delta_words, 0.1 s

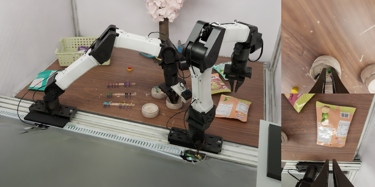R 370 688 1058, 1 100 4, 95 1 -30, 11. L 144 792 1123, 16 99 -2, -84 13 -53, 14. Camera 828, 0 56 83, 100 0 0

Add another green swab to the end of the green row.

R right 0 tipaway 0 open 1 L right 1 up 3 tipright 1 open 1
